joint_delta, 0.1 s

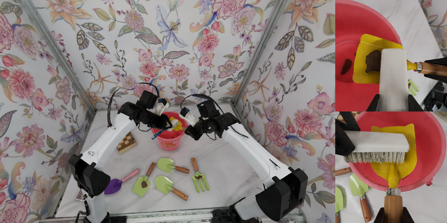R joints 22 88 85 -53 -17 -20, 343 -117 233, 40 47 -79, 73 -68 -3, 21. L joints -33 113 120 -63 25 -15, 367 -15 257, 21 -62 -76, -49 -74 47, 33. Camera -58 -13 822, 68 -1 -73, -5 -100 -3

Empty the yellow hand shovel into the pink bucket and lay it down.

R499499501499497498479 L534507514492500501467
